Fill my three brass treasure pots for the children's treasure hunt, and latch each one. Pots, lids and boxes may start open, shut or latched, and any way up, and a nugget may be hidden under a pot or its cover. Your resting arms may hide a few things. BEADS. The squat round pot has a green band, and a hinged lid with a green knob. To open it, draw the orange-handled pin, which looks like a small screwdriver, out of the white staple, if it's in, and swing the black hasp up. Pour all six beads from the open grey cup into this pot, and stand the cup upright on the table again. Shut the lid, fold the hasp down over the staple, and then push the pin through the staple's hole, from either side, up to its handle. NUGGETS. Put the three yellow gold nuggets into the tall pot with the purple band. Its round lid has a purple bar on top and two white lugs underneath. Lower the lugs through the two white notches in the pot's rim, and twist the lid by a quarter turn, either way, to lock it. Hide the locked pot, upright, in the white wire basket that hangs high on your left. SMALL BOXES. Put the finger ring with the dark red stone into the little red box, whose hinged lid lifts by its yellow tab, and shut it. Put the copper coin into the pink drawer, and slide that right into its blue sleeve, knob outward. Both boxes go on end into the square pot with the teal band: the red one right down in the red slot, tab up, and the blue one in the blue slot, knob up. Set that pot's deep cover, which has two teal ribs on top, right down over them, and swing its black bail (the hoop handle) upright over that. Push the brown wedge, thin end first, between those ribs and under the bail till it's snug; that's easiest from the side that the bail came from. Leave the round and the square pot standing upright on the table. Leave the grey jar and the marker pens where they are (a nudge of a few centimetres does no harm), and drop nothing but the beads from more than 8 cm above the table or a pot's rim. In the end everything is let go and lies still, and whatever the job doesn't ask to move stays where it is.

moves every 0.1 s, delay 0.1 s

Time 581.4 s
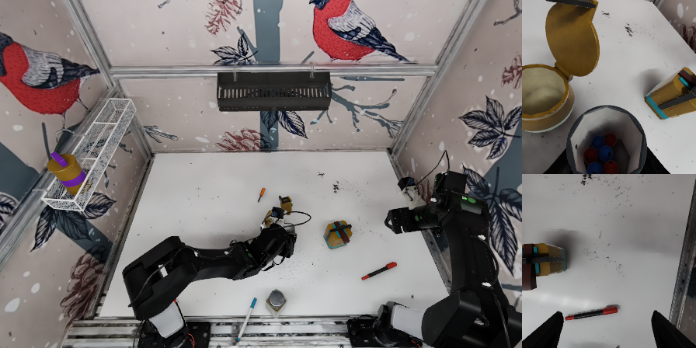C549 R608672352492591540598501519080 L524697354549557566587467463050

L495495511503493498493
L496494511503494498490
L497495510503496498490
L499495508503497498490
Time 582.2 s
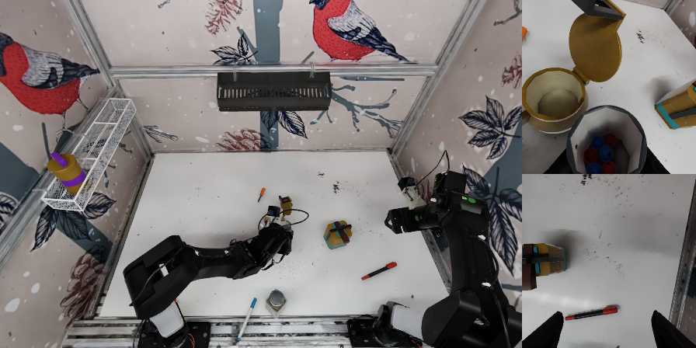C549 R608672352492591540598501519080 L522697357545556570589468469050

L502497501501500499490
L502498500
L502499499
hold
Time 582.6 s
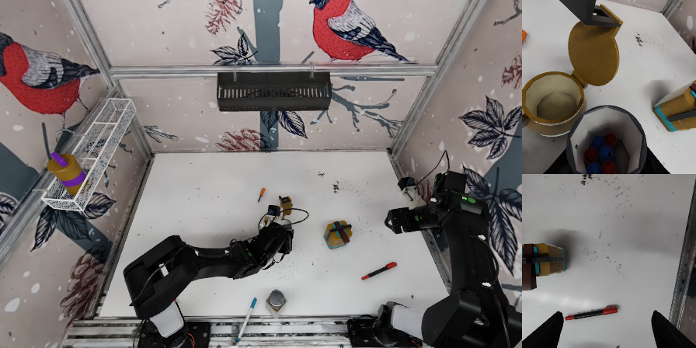C549 R608672352492591540598501519080 L522696357545555570589467468050

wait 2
L501506495486503495490
L502511490472504490490
L502509492465505486504
L500507492463504485490
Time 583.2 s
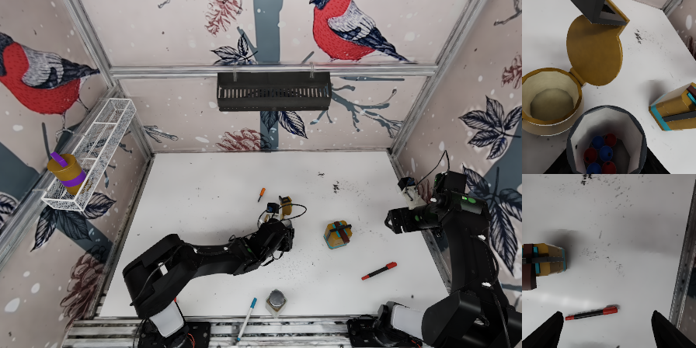C549 R608672352492591540598501519080 L523696358549559564587458473050

L500506490464505485493
L500505488464505486493
L500506487465505486493
L500506487466505487490
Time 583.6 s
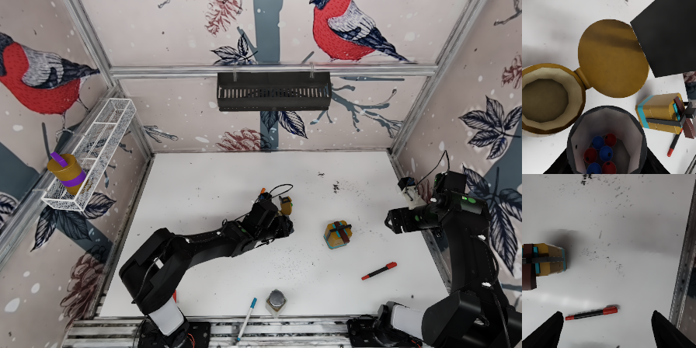C549 R608672352492591540598501519080 L522695361559566547578439488050

L499506486468505488490
L500504486470505488490
L500502486472504489490
L500501487474504489504
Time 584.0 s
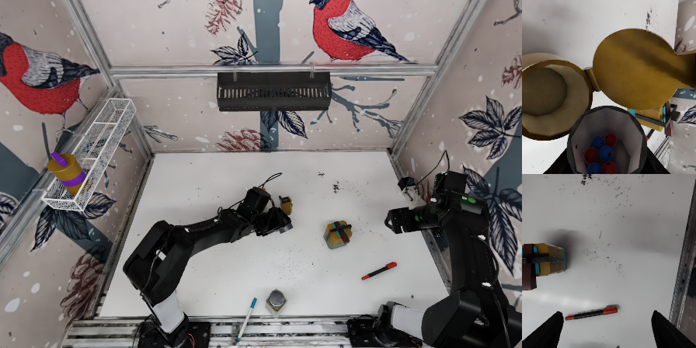C549 R608672352492591540598501519080 L521695363567568530570428505050

L500501487476504490500
L499500488477504491490
L500500487479504492490
L500499487480504492490
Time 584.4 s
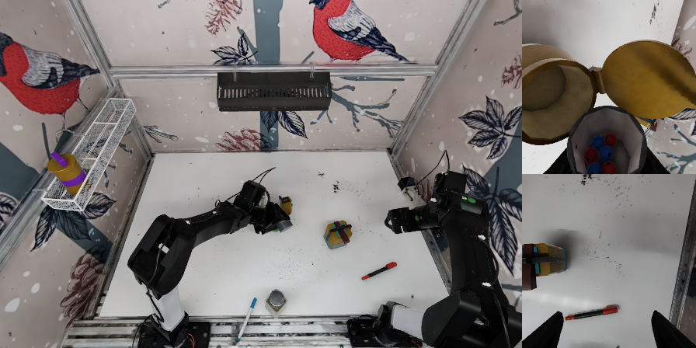C549 R608672352492591540598501519080 L521695364573565519563424518050

L500499486481505492490
L499499486481505492490
L499498487481504492504
L499497486481504493500
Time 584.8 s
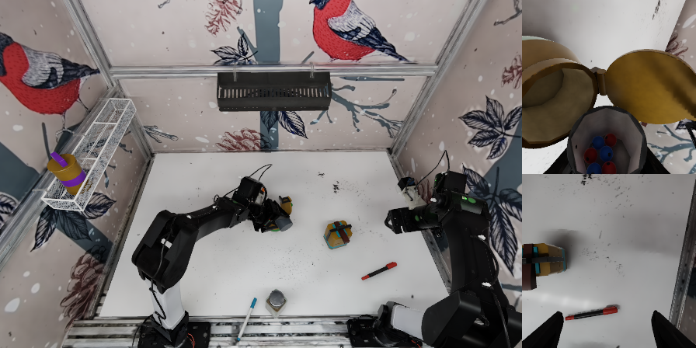C549 R608672352492591540598501519080 L521694365577562511558423527050

L499497486481504492490
L499497486480504492490
L498497486479504492490
L498496486478504491490
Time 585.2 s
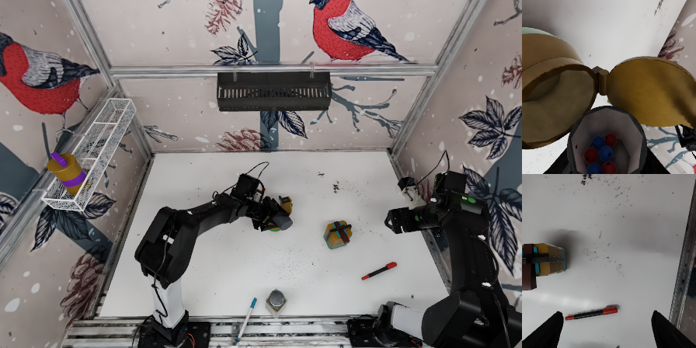C549 R608672352492591540598501519080 L521693365581558505553423536050

L498494487477505490504
L497494487476505489500
L497494488475505489490
L496493487473504488490
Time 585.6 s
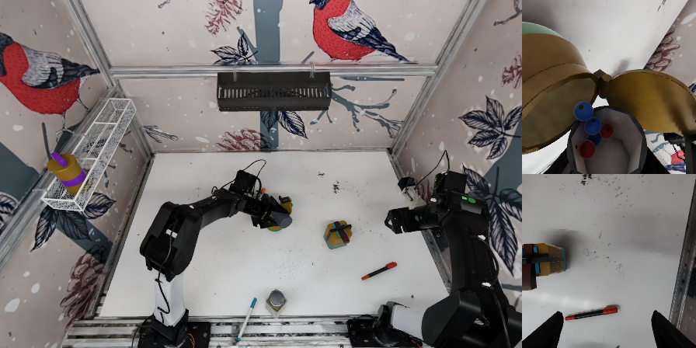C549 R608672352492591540598501519080 L520692367585552497548425546050

L496494490474504489490
L495496493476503490490
L496496491481503492490
L497496487485503494504
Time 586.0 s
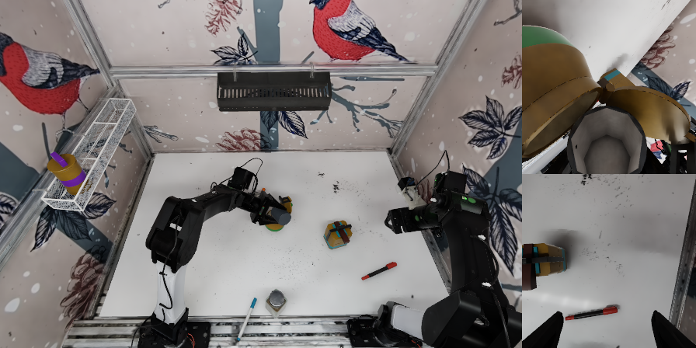C549 R608672352492591540598501519080 L519692369589545490542429557050

L498495484488504495500
L498495485489504496490
L498496485490503496490
L498496486490503496490
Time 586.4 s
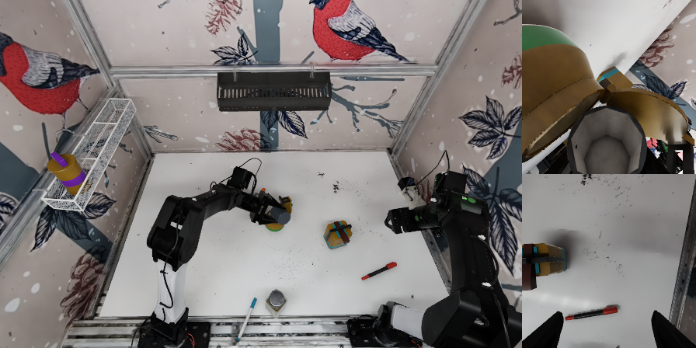C549 R608672352492591540598501519080 L519692369590542488541431559050

L498498487491503497490
L498499489493502498504
L498500492495501499500
L499501496497501499490
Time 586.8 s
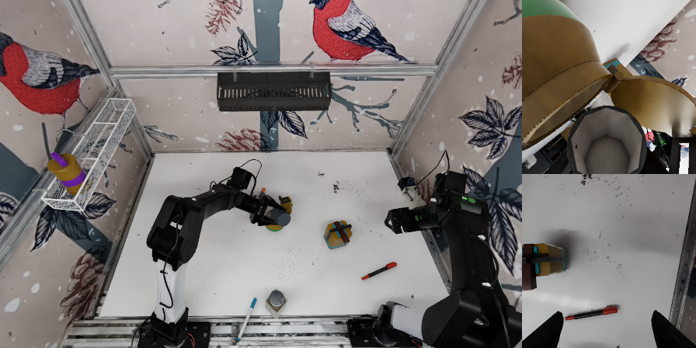C549 R608672352492591540598501519080 L519691367591539484540433563050

L499502497
L499503498
L499503499
L499503499
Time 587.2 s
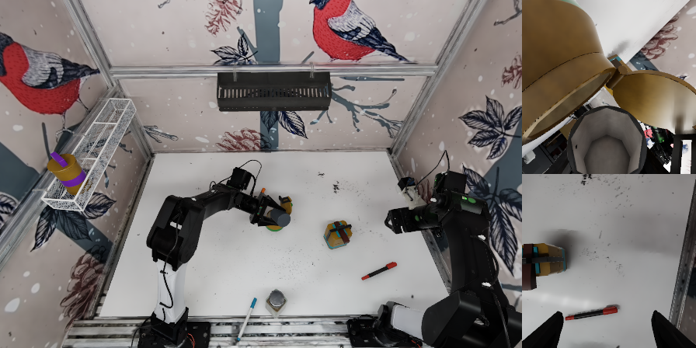C549 R608672352492591540598501519080 L519690366591538482540434564050

L500503500
L500502500
hold
L500501501501500501504
L500501501501500501490
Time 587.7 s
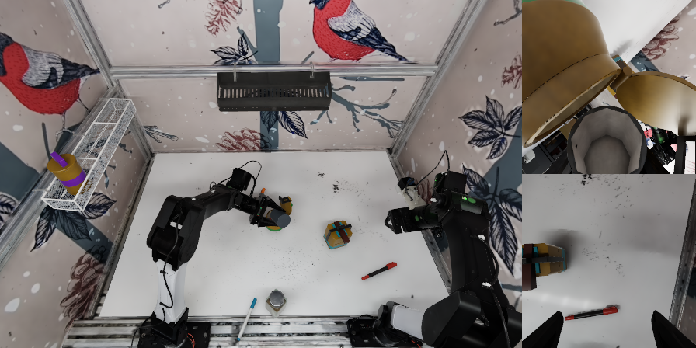C549 R608672352492591540598501519080 L519691366591538482540435564049

L500501501501500501493
L500501501501500500493
L500500501501500500493
hold
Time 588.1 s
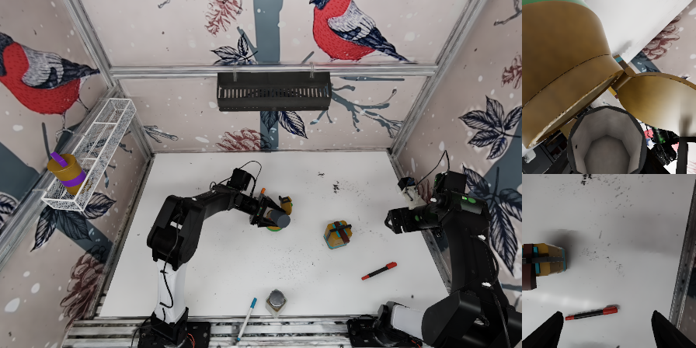C549 R608672352492591540598501519080 L519691365591538482540435564050

L488495492510502502490
L475490483519504503490
L465492482531506504490
L461489487541507505490
L463496493546508506504
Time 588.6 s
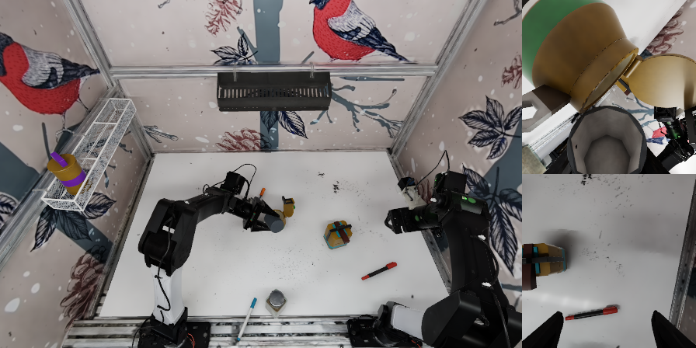C549 R608672352492591540598501519080 L512691361589542485544426552050

L464502495549509507500
L465504497550510507490
L465502500553510507490
L466500503554510507490
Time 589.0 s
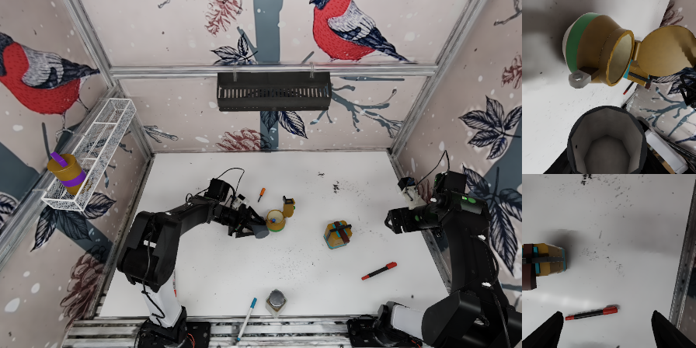C549 R608672352492591540598501519080 L500694357586552497551416517050

L467498503555510507490
L468498504556511507490
L468497505557511507504
L468497505558511507500
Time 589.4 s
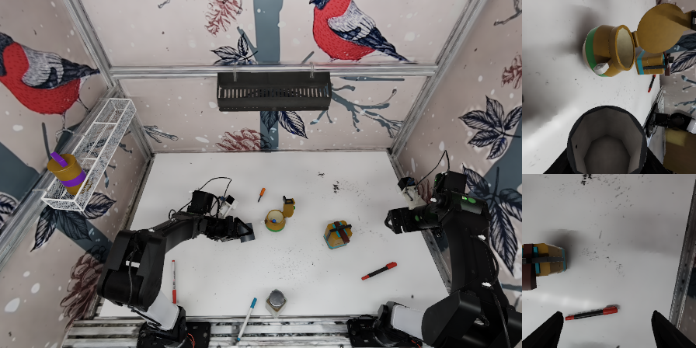C549 R608672352492591540598501519080 L488697353583555513556421475050

L468495505558512507490
L468494505559512507490
L469492504560513507490
L471491500560514507490
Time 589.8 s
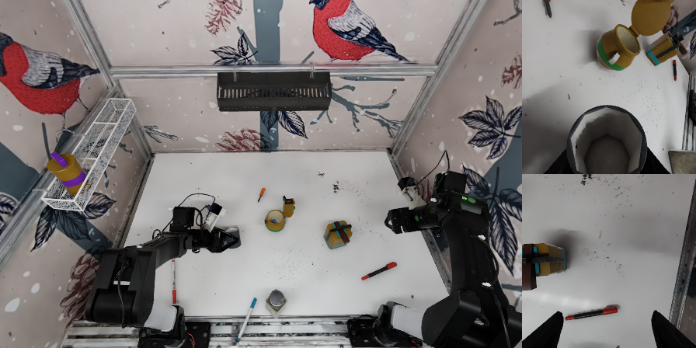C549 R608672352492591540598501519080 L476701351581551531558445440050

L472490498560515507504
L470495499551511507490
L467501499541506506493
L479501499528505504493
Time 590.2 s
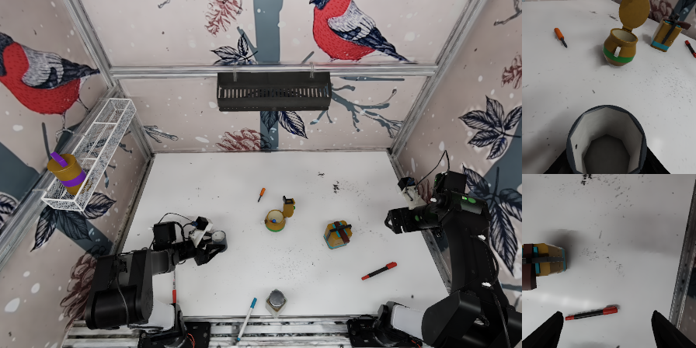C549 R608672352492591540598501519080 L465704349580540545556480420050

L493496500520505503493
L502489501515506502490
L504490501511505501490
L504492500507504500490
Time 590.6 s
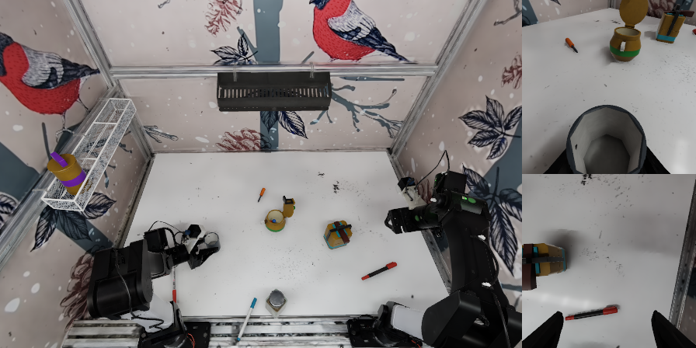C549 R608672352492591540598501519080 L460706349579535550555494417049

L504492500506503499490
L503494500504502499504
L502495500503502499500
L502497500501501500490
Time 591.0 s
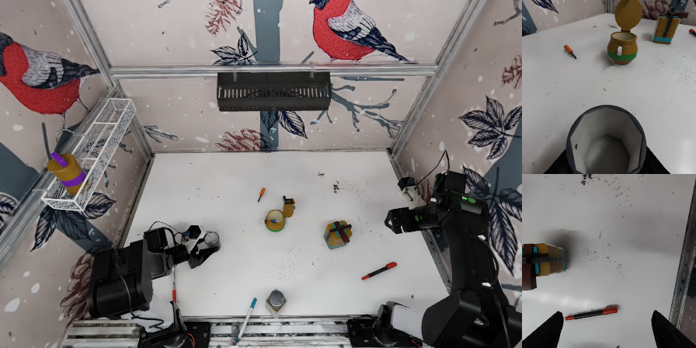C549 R608672352492591540598501519080 L461705349580533550553498416049

L501498500
hold
hold
L500501500499500500504
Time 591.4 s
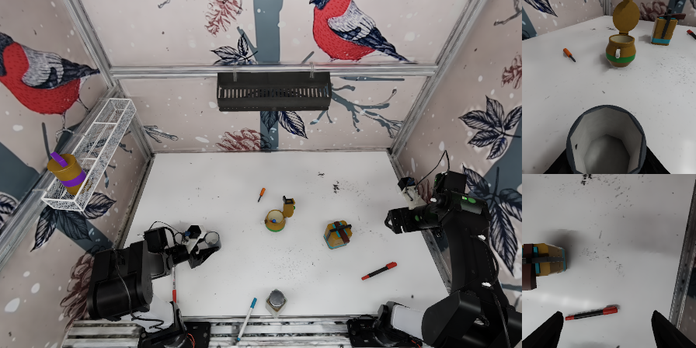C549 R608672352492591540598501519080 L461704349581532550553499415049

L499507502501500500500
L499514504502500501490
L499519502501500500490
L500520499499500500490
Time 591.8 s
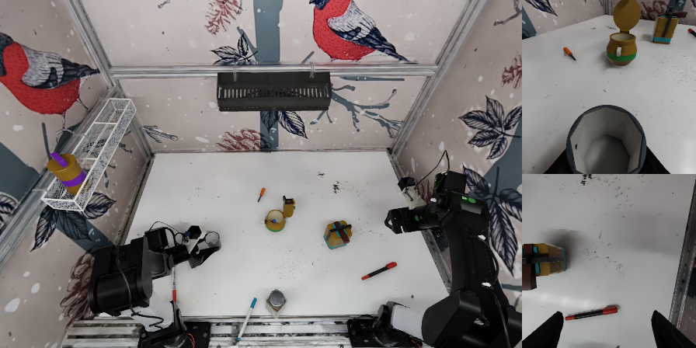C549 R608672352492591540598501519080 L461706350581532550553499415050

L500512499500499500504
L500506500
L500503500501499500490
L500503500
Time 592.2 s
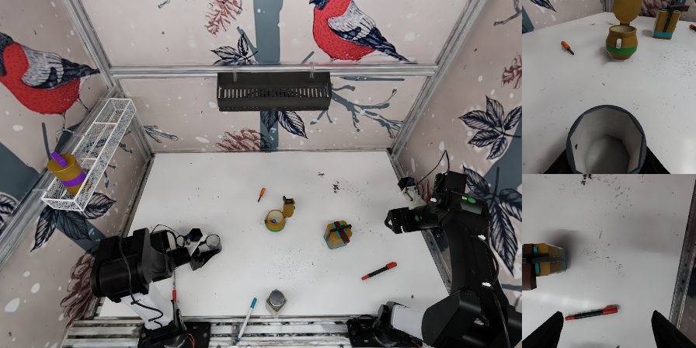C549 R608672352492591540598501519080 L461709350581532550552500415050

L500504499498500500530
L500504498497500500530
L500504498497500500520
L500504499
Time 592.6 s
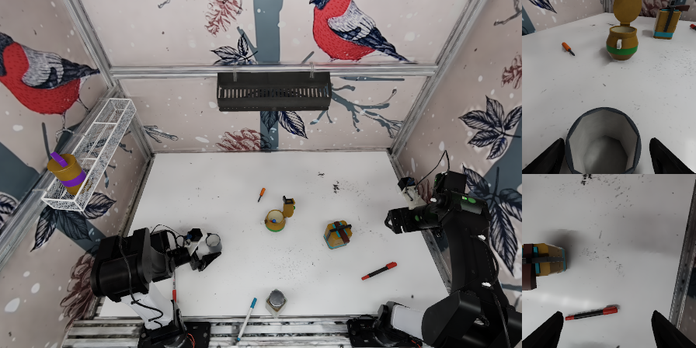C549 R608672352492591540598501519080 L461709350581531550553500415077

L500503500
hold
hold
L499500502
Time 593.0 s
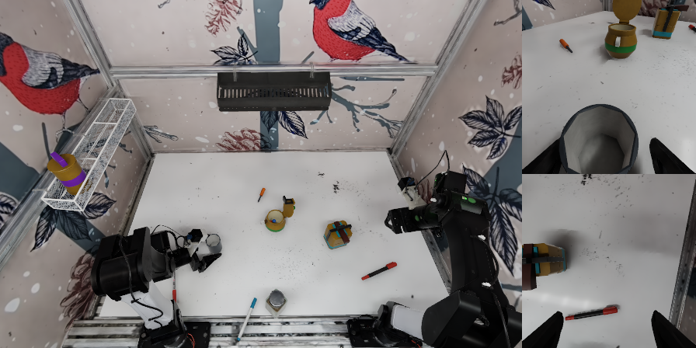C549 R608672352492591540598501519080 L461710349581532549552498415078

L499499502
L498499502
L499499502
L499499502
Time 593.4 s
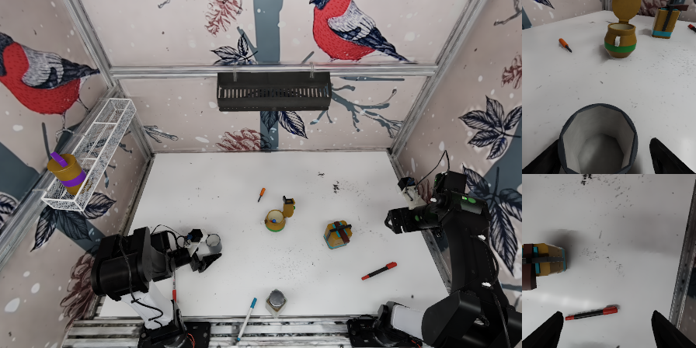C549 R608672352492591540598501519080 L461710349581532549552498415078

L499499502
L499499502
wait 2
L496497491499501499500
L494495480496503498500
L490491477497503498500
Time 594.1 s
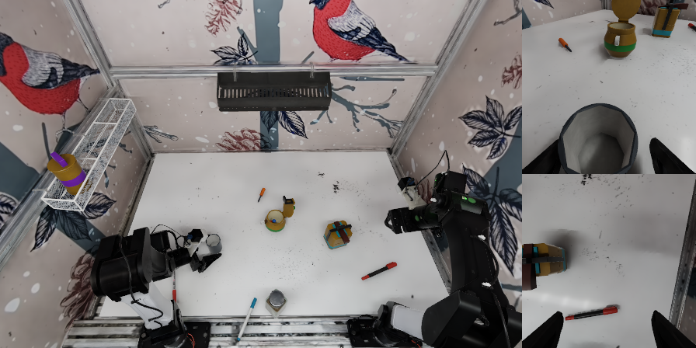C549 R608672352492591540598501519080 L461710349581533548552498415078

L489487477498503497500
L491486476497503496500
L492485476497503495500
L489485481495501494500
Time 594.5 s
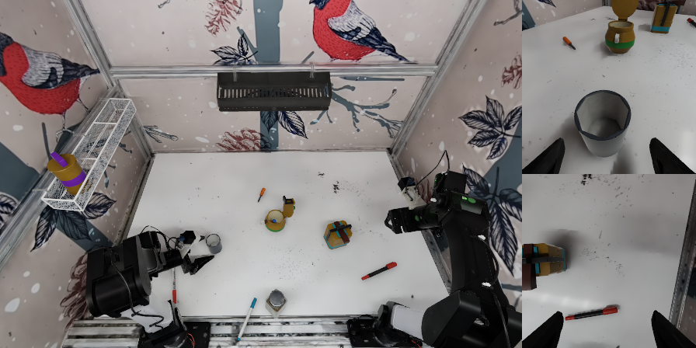C549 R608672352492591540598501519080 L455707346580536548552500414078

L486486485493499493500
L488484495490496496500
L492483503487493500500
L516482507486496507500
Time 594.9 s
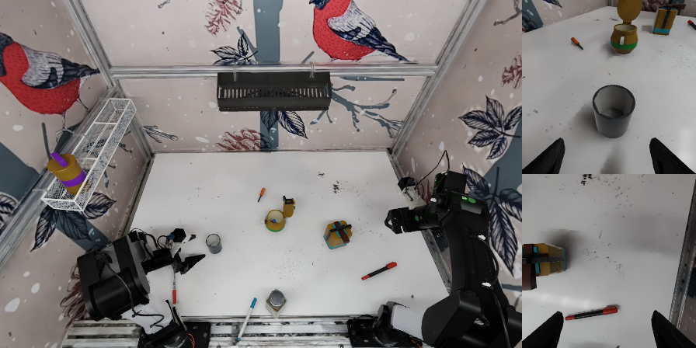C549 R608672352492591540598501519080 L449702345578538550554499416078

L535480511486498512500
L552480514485502515500
L553483518483500517500
L550483525482499519493
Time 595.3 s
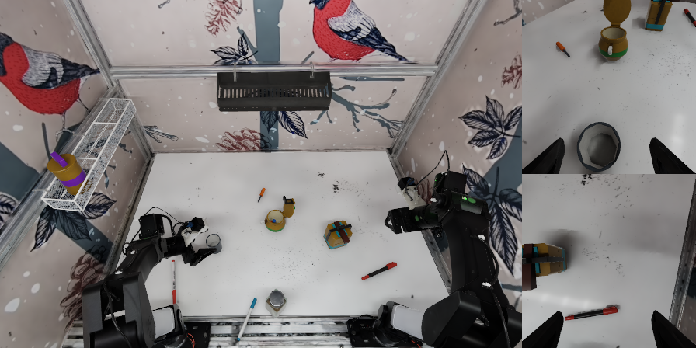C549 R608672352492591540598501519080 L463694347576552540546501411078

L548480529484498521493
L547481528484498522486
L546485524484499522486
L541488521485499522486
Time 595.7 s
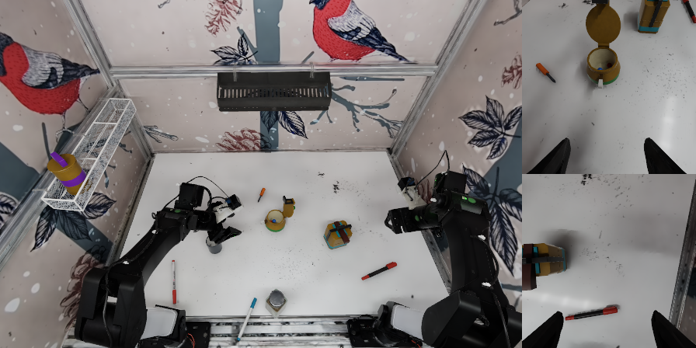C549 R608672352492591540598501519080 L484683357567569528537501407064

L537490519486499521486
L537487522490500517490
L539484526494501513500
L523492517496499509500
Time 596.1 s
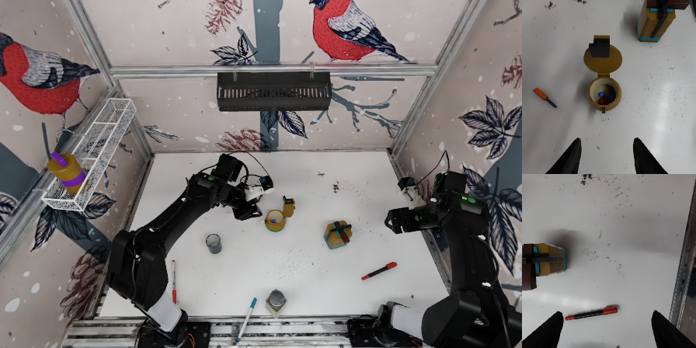C549 R608672352492591540598501519080 L501674367557580519532500405047

L506502506496498507500
L493510496495497506500
L493509498496497504500
L495506501498497502500
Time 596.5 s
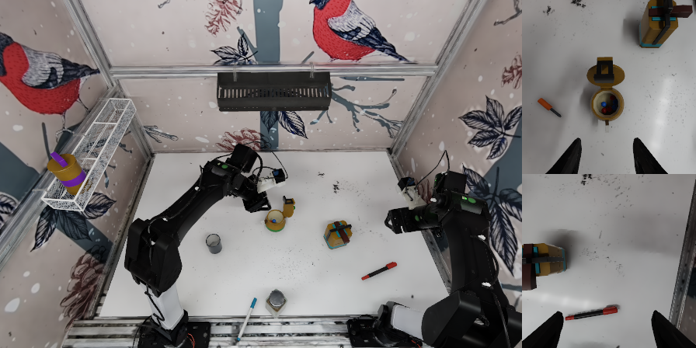C549 R608672352492591540598501519080 L506672369552583517530500405047

L496505502498497502500
L497505502
L498504501
L500503502
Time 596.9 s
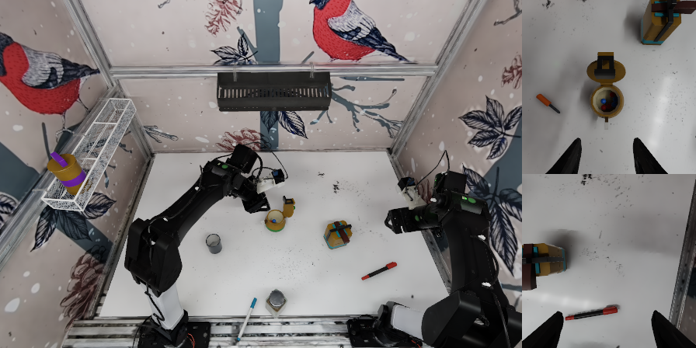C549 R608672352492591540598501519080 L505673369551585517532500405047

hold
hold
L501498501
L500498501
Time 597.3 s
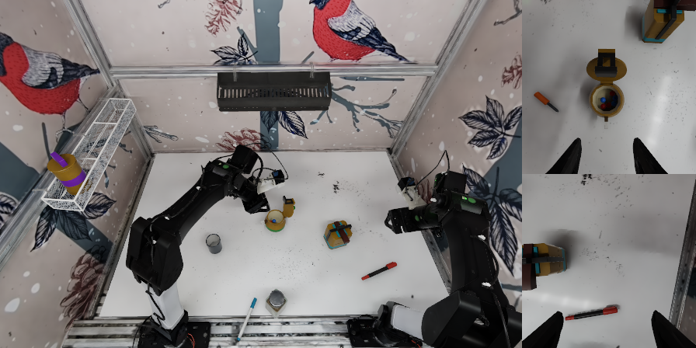C549 R608672352492591540598501519080 L505674369550585516533499406047

L500498501
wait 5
L508502501498499504500
L515504502495498508500
L524504507495498509500
L530505506495498510500
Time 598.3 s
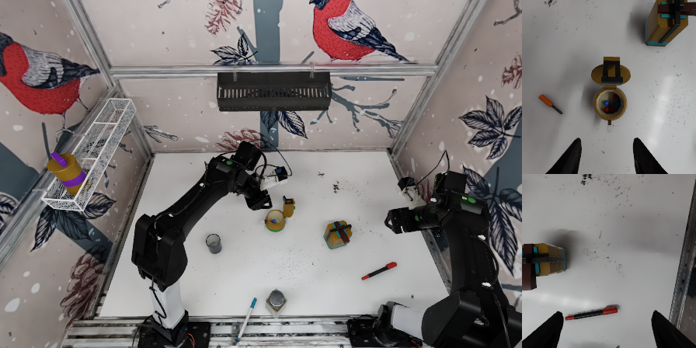C549 R608672352492591540598501519080 L508673372548586517533500406047

L530507508497499508500
L529506511499499505500
L519514505498499504500
L511521500497498504500
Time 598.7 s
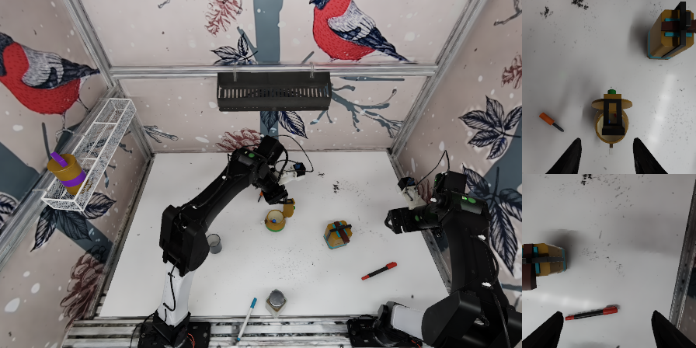C549 R608672352492591540598501519080 L519673376544589516532501405047

L503518496497499504500
L501513496498499503500
L500510497498499502500
L500510497498499502500
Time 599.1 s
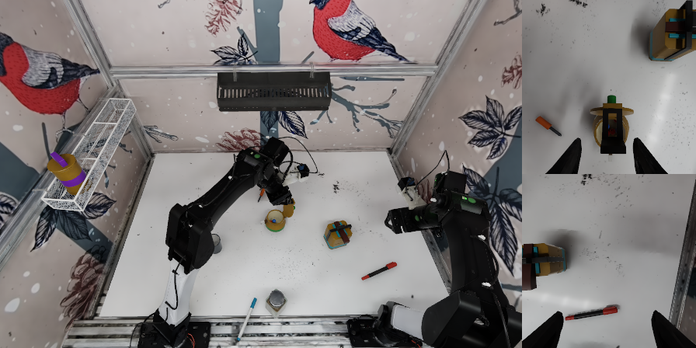C549 R608672352492591540598501519080 L521675377542589515533500406047

L500510497498499502500
L500510497
L500510497
L501508498
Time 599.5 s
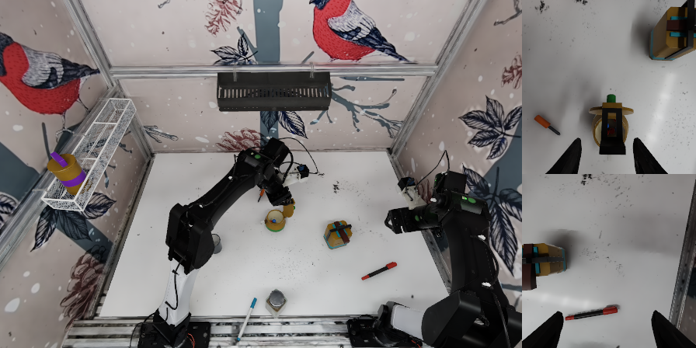C549 R608672352492591540598501519080 L521676376541590514534500406047

L501504500
hold
hold
L500499500500501500495
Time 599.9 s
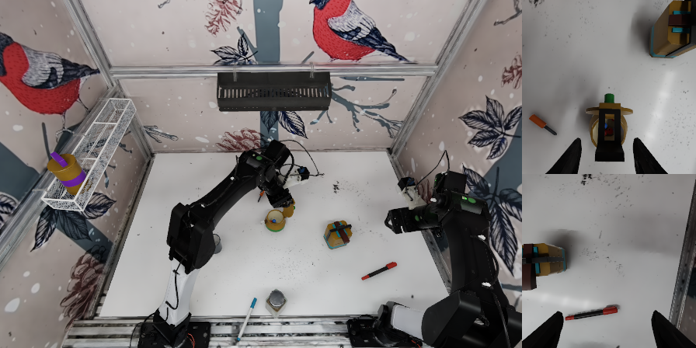C549 R608672352492591540598501519080 L521678376540591514534499406047

L500499500500501500495
L500499500500501500494
L500499500500500500494
L500498500500500500494
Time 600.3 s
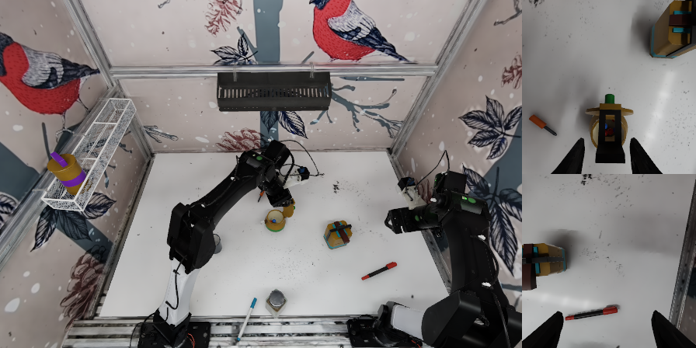C549 R608672352492591540598501519080 L521678376540591514534499406040

L500498500500500500494
L500498500500500500494
L500498500500500500494
L500497500500500500494
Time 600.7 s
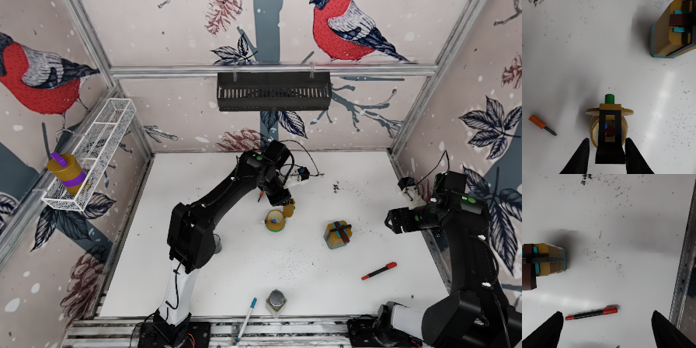C549 R608672352492591540598501519080 L521678376540591513534499406031

L500497500500500500494
L500498500500500500494
L500499500500500500494
L500500500501500499494
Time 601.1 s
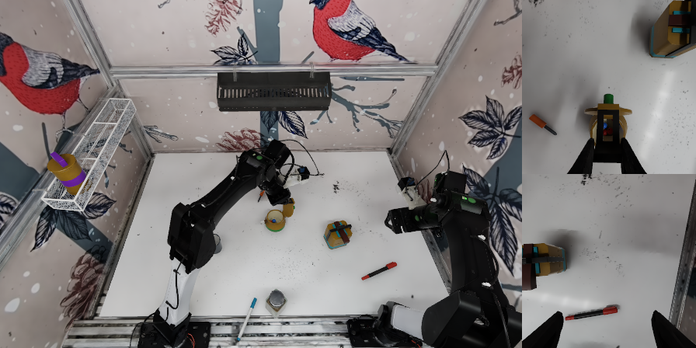C549 R608672352492591540598501519080 L521678376540591513534499406023

L500500500501500499494
L500500500501500499495
L500500500501500500495
L496494501505502491507
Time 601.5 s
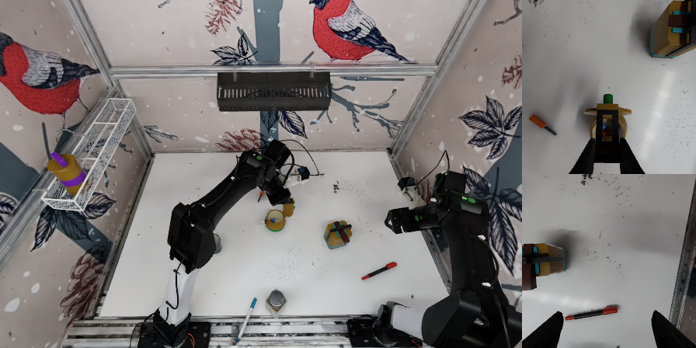C549 R608672352492591540598501519080 L521678376540591513534499406022

L492487502509503482500
L481488498510504479500
L474489497509503478500
L475494496510503479500
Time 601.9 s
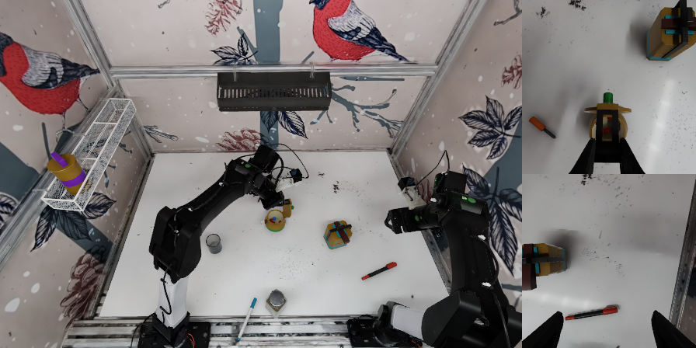C549 R608672352492591540598501519080 L517678374551584518533500406022

L474498496510503480500
L476502497511503480500
L478504498511503480500
L482506500512503480500
